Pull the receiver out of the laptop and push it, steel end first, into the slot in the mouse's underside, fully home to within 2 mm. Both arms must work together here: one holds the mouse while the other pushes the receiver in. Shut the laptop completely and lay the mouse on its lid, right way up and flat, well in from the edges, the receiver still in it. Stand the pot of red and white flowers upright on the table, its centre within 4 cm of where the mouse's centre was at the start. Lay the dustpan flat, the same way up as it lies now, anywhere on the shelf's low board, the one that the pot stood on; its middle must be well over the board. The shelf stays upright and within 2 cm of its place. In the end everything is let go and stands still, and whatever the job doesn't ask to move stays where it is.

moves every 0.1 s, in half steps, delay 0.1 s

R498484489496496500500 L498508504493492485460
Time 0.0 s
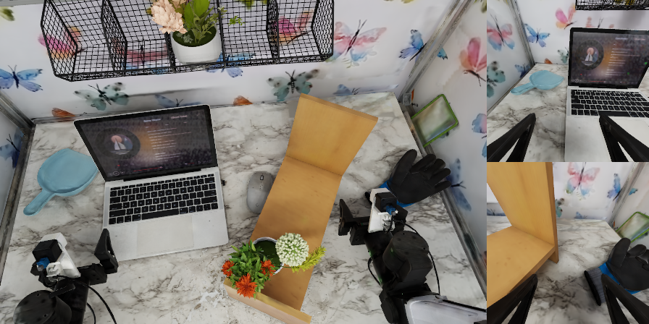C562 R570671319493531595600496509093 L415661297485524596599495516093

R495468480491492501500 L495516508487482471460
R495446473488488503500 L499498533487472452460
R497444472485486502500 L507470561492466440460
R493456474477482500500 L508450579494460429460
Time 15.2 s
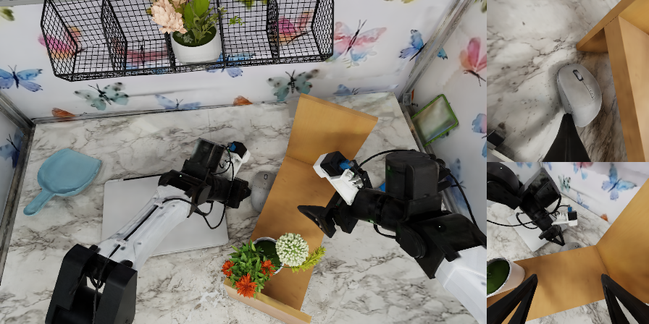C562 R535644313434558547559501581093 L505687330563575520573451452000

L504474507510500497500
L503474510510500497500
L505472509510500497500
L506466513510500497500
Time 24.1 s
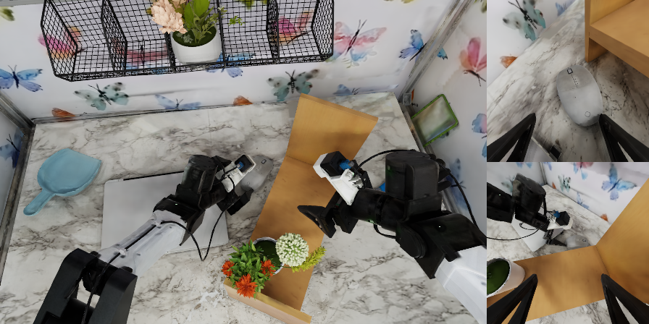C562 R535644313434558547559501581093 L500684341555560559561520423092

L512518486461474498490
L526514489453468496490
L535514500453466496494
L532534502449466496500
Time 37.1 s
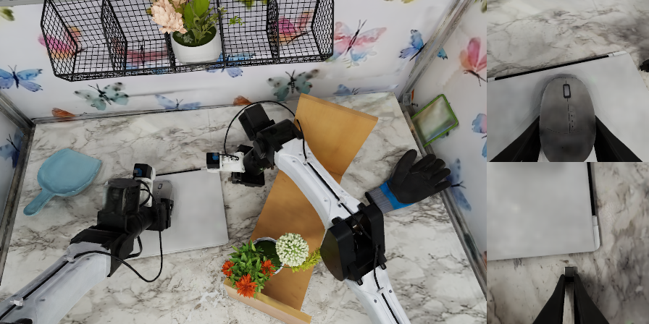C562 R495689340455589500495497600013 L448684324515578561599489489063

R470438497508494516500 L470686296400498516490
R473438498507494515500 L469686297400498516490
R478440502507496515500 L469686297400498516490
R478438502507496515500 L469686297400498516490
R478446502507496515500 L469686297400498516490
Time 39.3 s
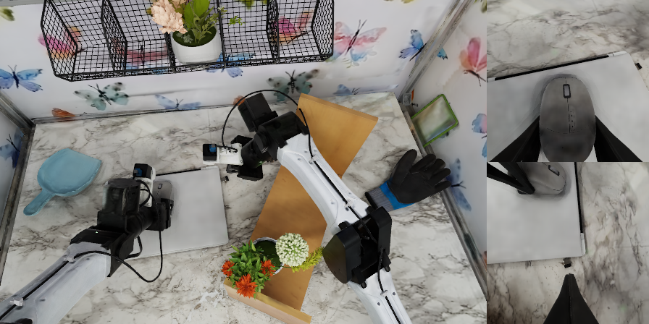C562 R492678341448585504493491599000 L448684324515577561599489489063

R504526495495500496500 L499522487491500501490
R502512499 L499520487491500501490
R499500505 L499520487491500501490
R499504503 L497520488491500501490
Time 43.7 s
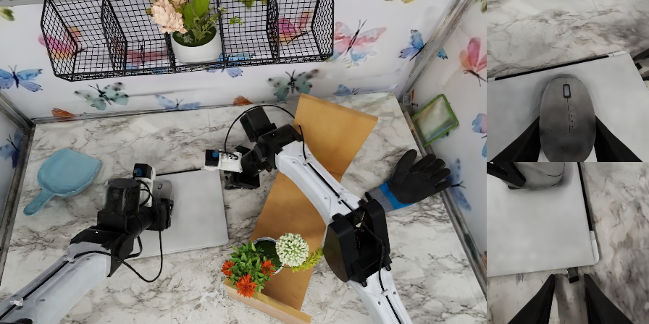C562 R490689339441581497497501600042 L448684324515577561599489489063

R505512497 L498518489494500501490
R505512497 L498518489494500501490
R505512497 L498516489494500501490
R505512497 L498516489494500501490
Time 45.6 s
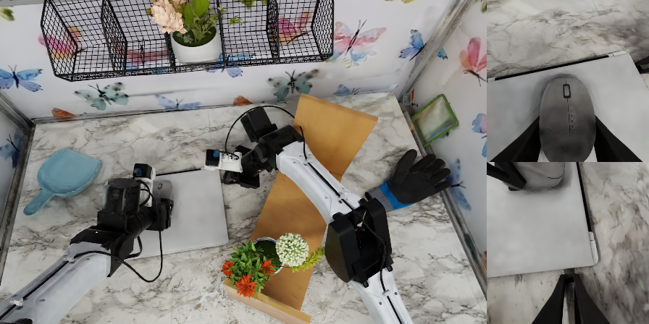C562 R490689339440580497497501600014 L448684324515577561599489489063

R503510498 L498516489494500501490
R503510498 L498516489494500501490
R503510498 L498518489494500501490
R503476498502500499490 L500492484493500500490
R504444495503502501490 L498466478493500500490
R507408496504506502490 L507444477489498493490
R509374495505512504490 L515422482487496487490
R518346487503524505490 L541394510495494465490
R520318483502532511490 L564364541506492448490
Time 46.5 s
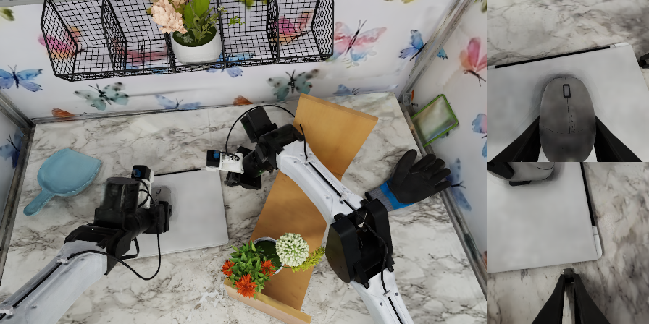C562 R493687337446584497501504600014 L448683319516585551599485494063

R528304476501544513490 L593346570516488425490
R530306477500552516490 L612336593521484410490
R541326471496558516490 L624348593514484403490
R546342472495560515490 L632364586505488399490
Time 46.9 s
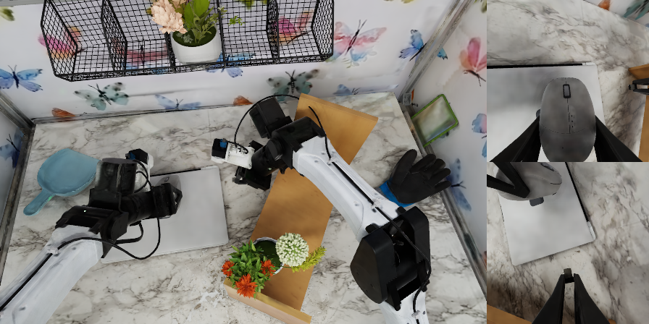C562 R499670331448585503520509598014 L458671324535579551590457503063

R555364471494562513490 L633370577497494399490
R561376470494562513490 L636362570495498398490
R558390472496556512490 L634358559489506401490
R552398482498550513490 L632358549484510404490
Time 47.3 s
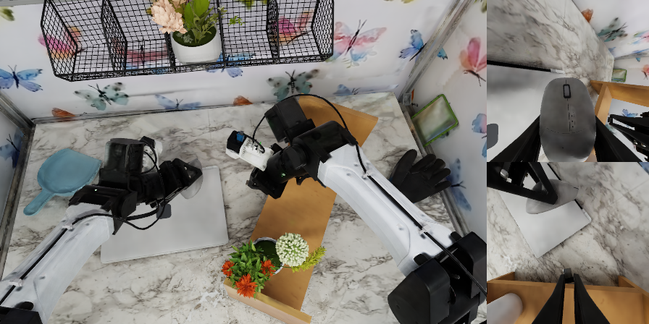C562 R507658323452587509546516588014 L472666333561565546563425522063

R535420493501538513490 L623370538476516410490
R524444493500526512490 L616380526469522414490
R511452498503516512490 L609396514463528419490
R503448501506510513490 L600408503459532424490
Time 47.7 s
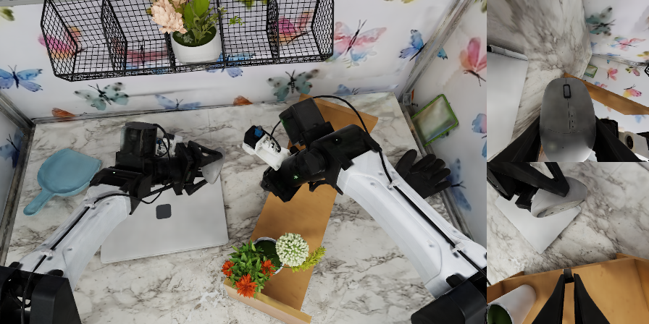C562 R513655320456589513560519577014 L487662338583546532530415544063

R499440505509506515490 L589420493458536434490
R499440505511504514490 L582426488459538440490
R497440507512504516490 L567430487470536450490
R495440508512504516490 L557434486479534457490
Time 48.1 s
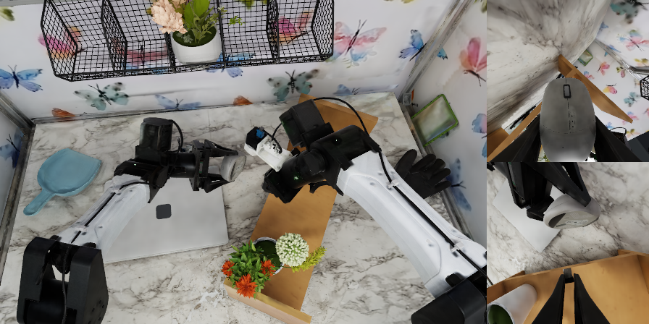C562 R514656320457589512563520575014 L499665337596526510510432572063

R494440506514502515490 L544430488492528467490
R491450505511500514490 L536426490505524474490
R489468502508498509490 L528420492515520479490
R494492501 L526416496525516483490
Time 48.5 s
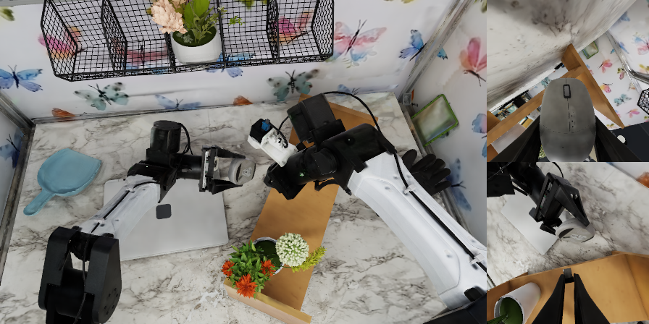C562 R514648320453586518563519576014 L502667336598518502509443582063

R497506502 L522420498528514485490
R498508501 L522424498529512487490
R500508500 L522426498531512489490
R500508500 L521428499531512489490
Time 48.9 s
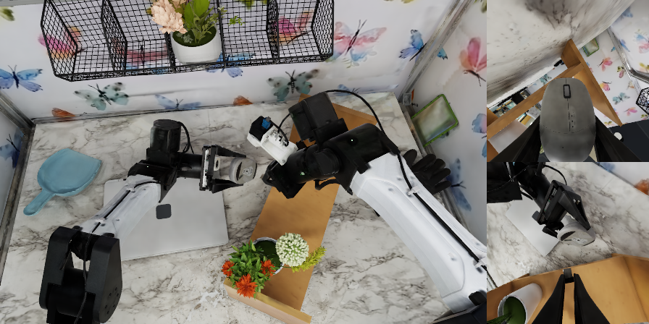C562 R513647320451585519562519576014 L502665336599515500509444582063

R500508500 L518434499529510490490
R500508500 L512448500523508491490
R500508500 L504464500516504495490
R500508500 L499472503512500497490
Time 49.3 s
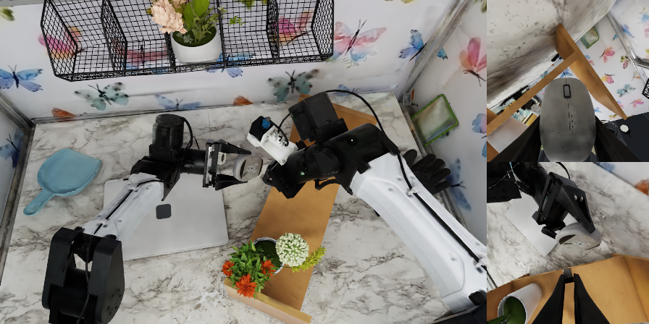C562 R513647320451585519562519576014 L505659335599511496510436577063

R500508500 L498480504509498499490
R500508500 L498482504
R500508500 L498486501
R500508500 L498486501
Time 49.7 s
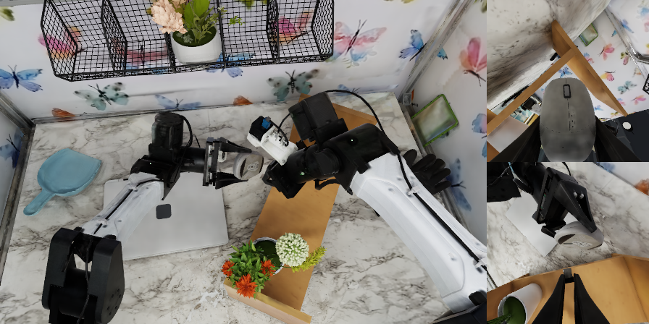C562 R513647321451585519562519576014 L505658335599511496510435575062

R500506500 L498490501
R503504501
L498508504
L498512504
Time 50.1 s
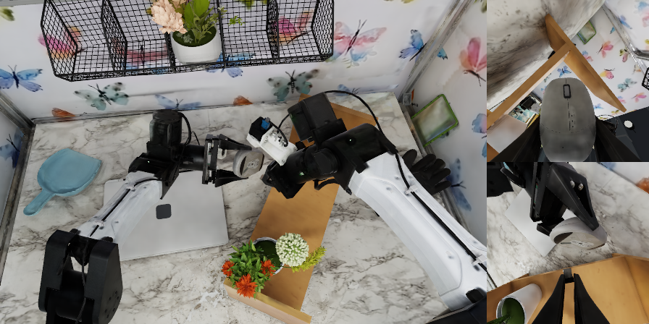C562 R513648321451585518562520576014 L505655335599510496510433573062

L499512503
L499512503
L498512501
L498512501
L500510500
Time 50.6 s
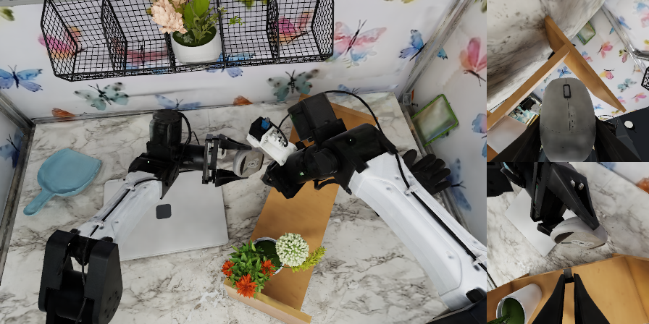C562 R513648321451585518562520576014 L505655336599511497509432573062

L502510499
L499510498
R501502497499502498490 L508510493496502500490
R501502497499504498490 L518510487496506500490
R502504496496506498490 L528508481496508500490
R502502496496508498490 L537508476497510499490
R501500497496508498490 L543506474497510499490
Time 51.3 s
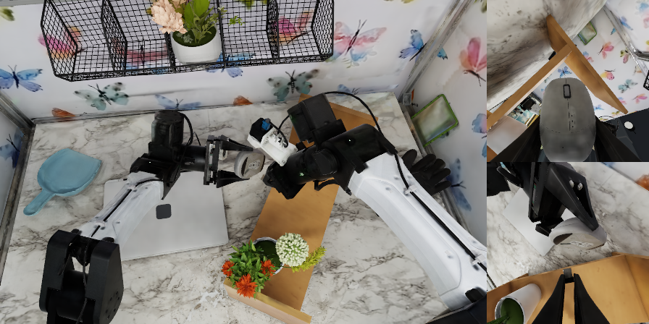C562 R514649321453586518564519575014 L507656334599511495511433574062

R502500496496508498490 L543506474499510498490
R501500495496508498490 L536504478499508498490
R501500495496506498490 L530504480499508498490
R501502495497506495490 L525504483499506498490
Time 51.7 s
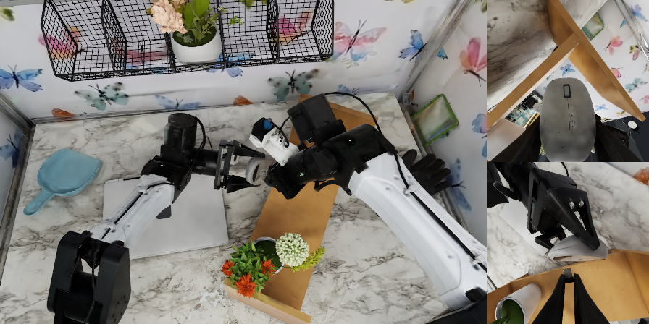C562 R515649321454587518566520572014 L513656331599511491514433573062

R502502492497506495490 L523504484499506498490
R504504491494504494490 L523504484497506499490
R506504487494504494490 L524500486500506500490
R510506482492504491490 L526500485500508500490
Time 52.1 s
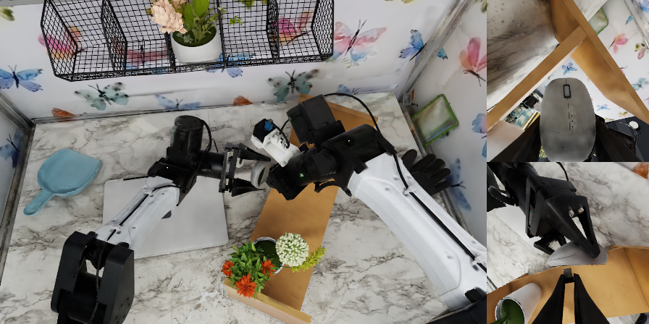C562 R516650320457588518568519570014 L516656329599511489515434573062

R515508479491504489490 L526500482500508500490
R518510475488504488490 L527498483500508500490
R519510474488504488490 L529494482502508499490
R519508477490504487490 L529494482501508497490
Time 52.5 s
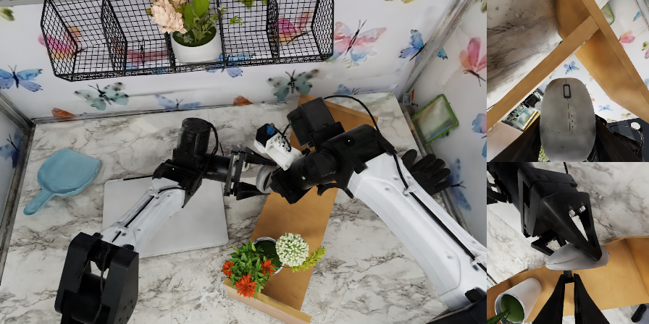C562 R519652317462592514571519568014 L519657326598511486518435574062

R519508481491504489490 L529492482502508496490
R514502492496506493490 L527492486502506496490
R511500503498506497490 L521494488503506498490
R509496511502508499490 L515496491
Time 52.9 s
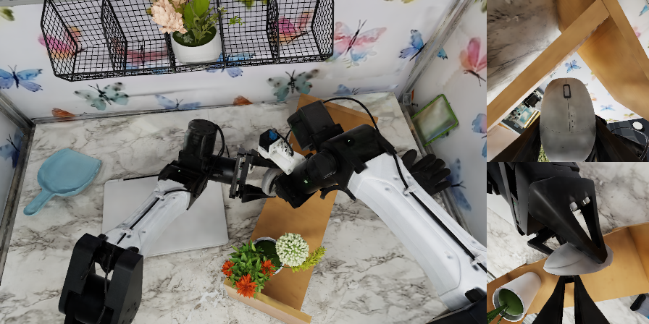C562 R521653315467594511573518566014 L522657324598511484519434573062

R507494515503508501490 L512496493
R500492516507508503490 L510496494
R495490519508508505490 L510496494
R485488521510506505490 L505494497501504497490
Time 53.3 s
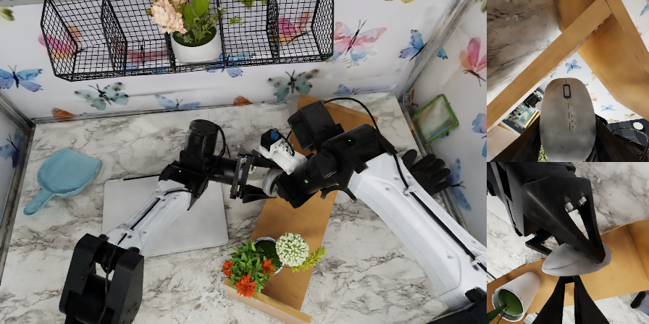C562 R522654315468594511574518565014 L522657324598512484519434573062

R476484522511504507490 L501494502
R470482523513502511490 L496494505501502497490
R465478528516502511490 L491494508501500497490
R464480526516500511490 L486498511
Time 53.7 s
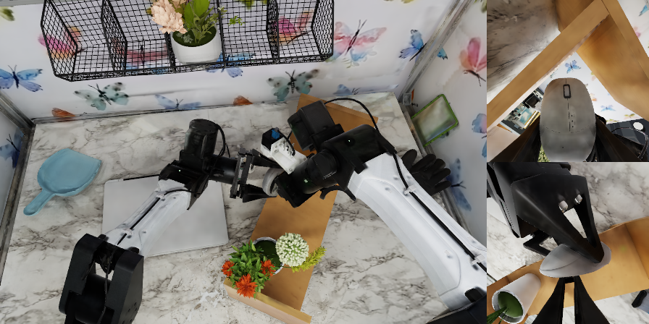C562 R522654315468594512576518563014 L522657325598512485519434573062

R468480524515500510490 L482498513499498498490
R471482522513500511490 L486498508
R475484517511500510490 L491500505
R479484515510500508490 L494500501
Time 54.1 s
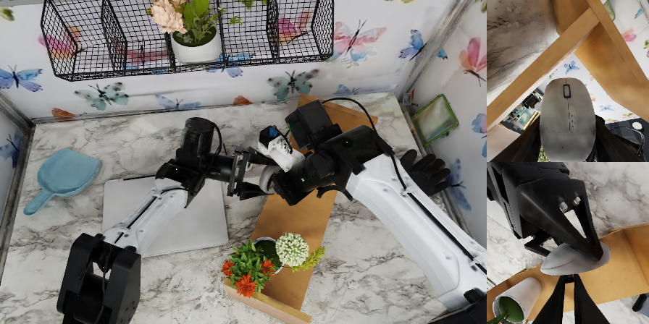C562 R520653317467593515576517563014 L520656326598512486518434573062

R480486514509500506490 L494500501
R480486514509500506490 L496500500
R484486512509498506490
R487488510506498506490
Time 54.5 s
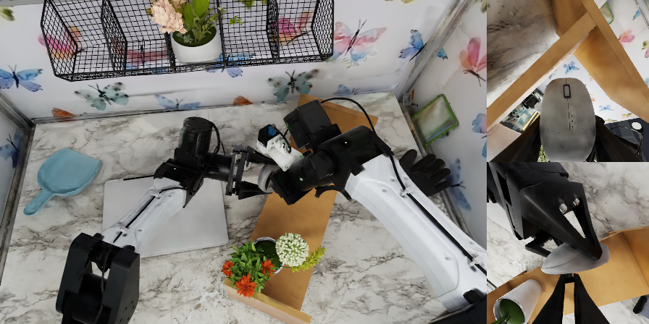C562 R519653318466593517576517563014 L519656327598512487517434573062

R491490508505498504490 L502500496
R491490505 L504500495
R491490505 L504500495
R493490504 L504500495
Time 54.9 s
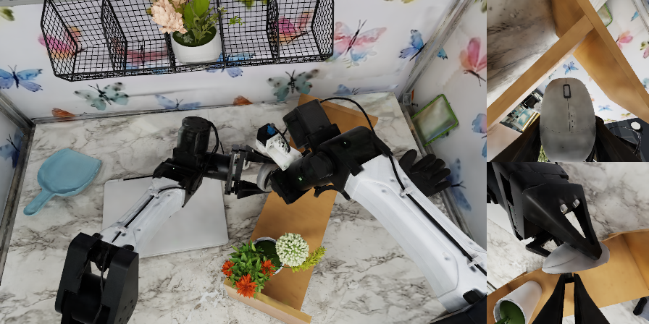C562 R519652318465592517576516563013 L519656327599511487517434573062

R493490504 L504500495
R493492504 L504500495
R493492504 L504502495
R493494504 L505502492
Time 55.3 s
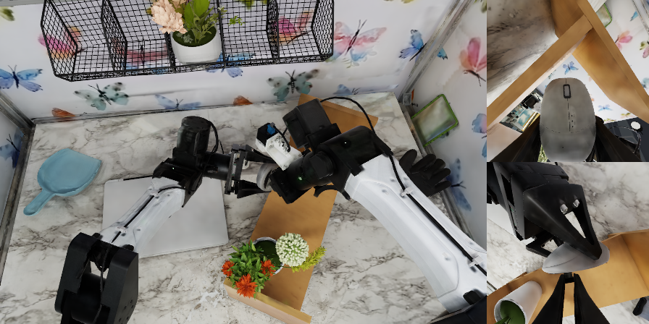C562 R519652318465592518576516563013 L519656327599511488517434573062

R495494503 L505504492
R495496503 L505504492
R497498502 L505506492
R497498502 L505506492
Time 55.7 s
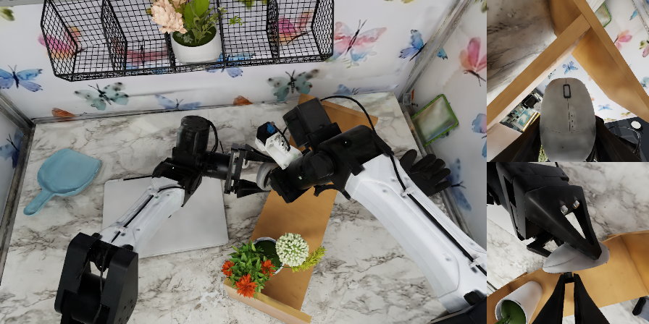C562 R518651318465592518575516564013 L518656327599511487517433573062

R497500502 L505506492
R497500502 L505506492
R492498502502498503490 L492506502497500499490
R486496504503494505490 L478506511497498499490
R486496504506494506490 L474506515500496500490
R486496504505492504490 L472504519500494500490
R495500499503494501490 L482504516501494502490
R502506492 L490502511
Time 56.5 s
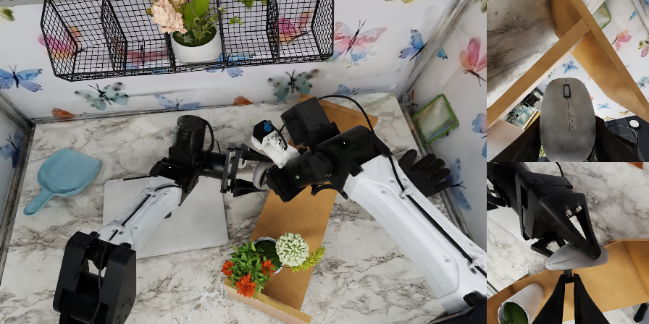C562 R516650319461590520573517566013 L516656328599510487516434573062

R506508491 L494504509
R508508490 L494504509
R508508490 L494504509
R508508490 L494504509
R508508490 L494504509
R508508490 L494504509
R508508490 L494504509
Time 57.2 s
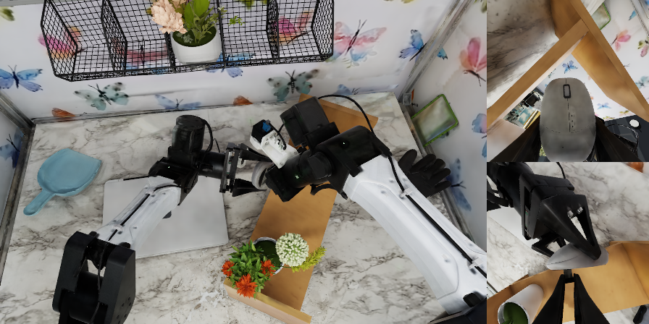C562 R515650319461590520573517567013 L516656328599510487516433573062

R508508490 L495502510
R508506490495500496490 L495502508
R508504490495500496490 L495500508
R508504490495502496490 L495498508
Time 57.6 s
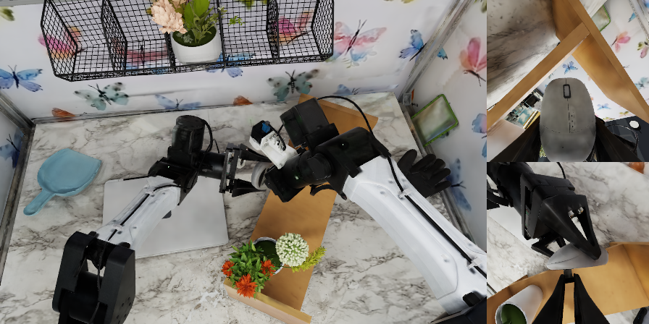C562 R515651319461590520572516567013 L516656328599510488516434573062

R508504490495502496490 L497498507
R508504490493502497490 L497498507
R508504490493502497490 L497498507
R508504490495502496490 L497498507
R509504492495502496490 L497498507
R509502495 L498498504
R508502498 L498498504
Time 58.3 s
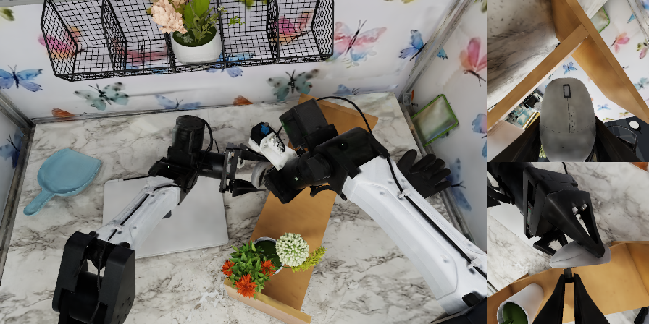C562 R515651318461590518572517567013 L516657329599511488516434573062

R507500500 L498498504
R505498504
R503498505
R503498505
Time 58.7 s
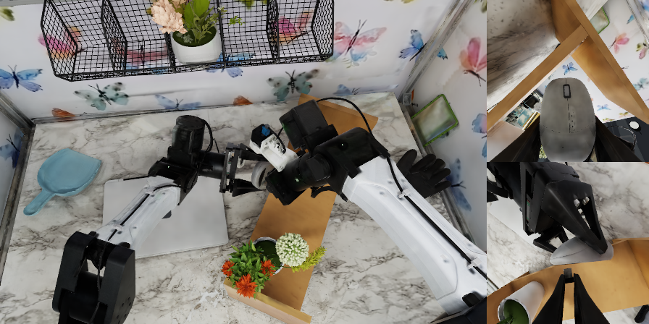C562 R516651317462591517572518567013 L516657329599511489516434573062

R503496505
R501496506
R501496506
hold
hold
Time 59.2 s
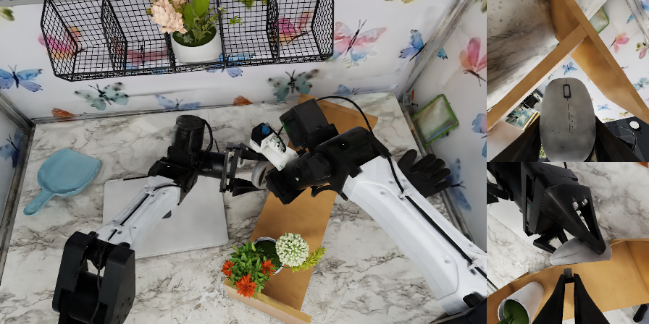C562 R516651318462591518572517567013 L516656329599511489516433573062

R500504500
hold
R506508494496502498490 L509500492497502499490
R511510491494502494490 L518500487499504498490
R515512486492504491490 L523500484499506498490
R517514485492504491490 L527504479498508501490
R514512489493504492490 L528506476497508502490
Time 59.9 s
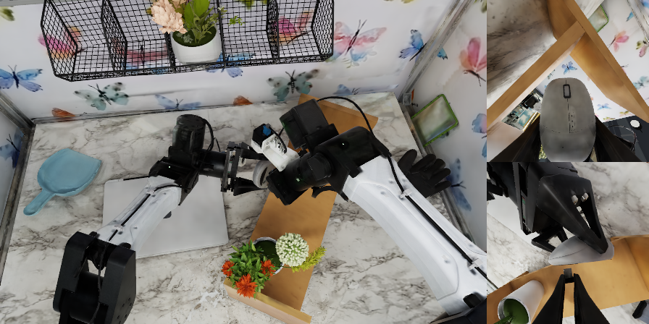C562 R517651317464592517573516566013 L517655328599510488516433572062

R513510490494504494490 L526506477496506500490
R508508493495502496490 L517510482496504500490
R502506496 L514510485
R497502502501502502490 L506512487
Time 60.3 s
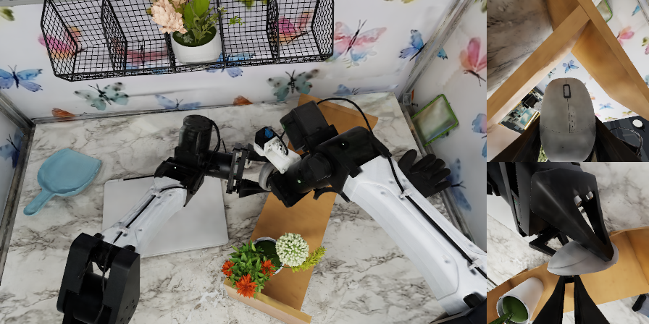C562 R519652316467593515575516564013 L520655327598510486517432571062

R492498507 L503514489
R490496511503500505490 L498514492
R488494514507498508490 L496514493
R484494517508498509490 L492514495494500501490
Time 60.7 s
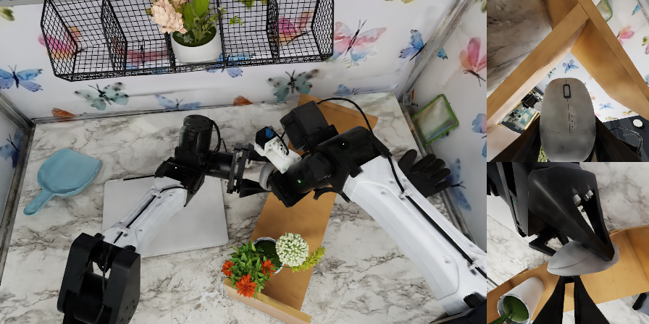C562 R519652316467593516575516564013 L520655327599510486517432571062

R479492520509498511490 L490514499
R477490521509498511490 L490514499
R476490522510496513490 L492514498
R482492516508498509490 L499512491
R486496511504498507490 L506512487496504500490
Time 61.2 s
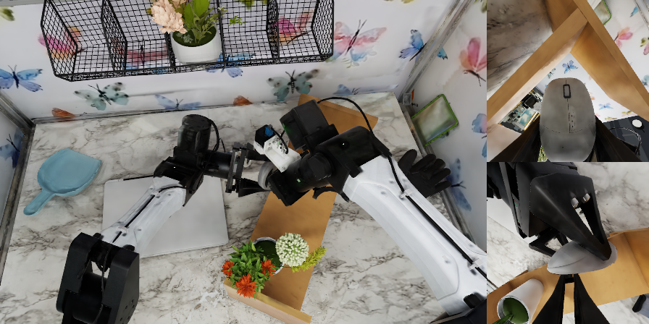C562 R518651317466593517575516564013 L519655328599510487517432572062

R491500505502500503490 L512512481496506500490
R498502501499500503490 L515512479496506500490
R502506499497502499490 L521512476496508500490
R506508494496502498490 L526512473496508500490
R503508493 L524512474496508500490
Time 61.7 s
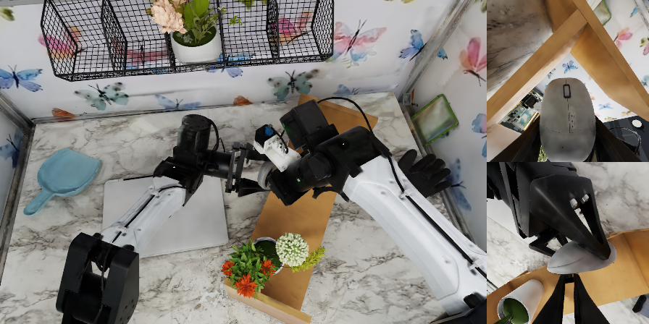C562 R518652317467593517576516563013 L519655327599510487517432572062

R501506497 L521512476496508500490
R498504501 L517512478496506500490
R497502502 L515512479496506500490
R497502502 L515512479496506500490
